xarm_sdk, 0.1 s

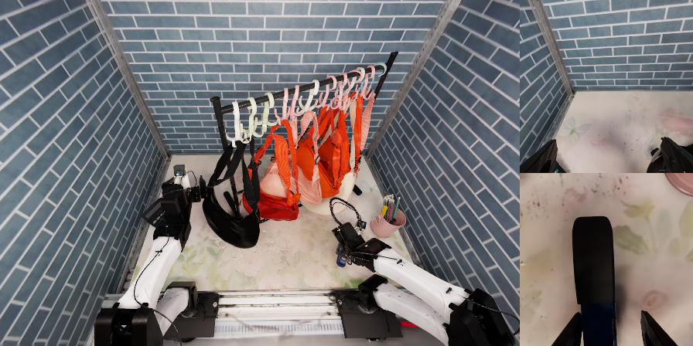R 178 -293 46, 42 -26 -87, -47 -88 4, 50. L 362 322 266, 97 12 -21, 11 -99 -8, 94. Camera -124 72 881, 64 -2 -77, -2 -100 1
right.set_servo_cartesian([177.8, -293.4, 45.7, 177.4, -29.6, -26.9])
right.set_gripper_position(454)
left.set_servo_cartesian([362.2, 322.0, 266.1, -160.2, -76.9, -13.0])
left.set_gripper_position(850)

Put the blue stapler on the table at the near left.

right.set_servo_cartesian([188.7, -288.2, 36.5, 180.1, -29.8, -26.7])
right.set_gripper_position(451)
left.set_servo_cartesian([362.2, 322.0, 266.2, -160.2, -77.0, -13.0])
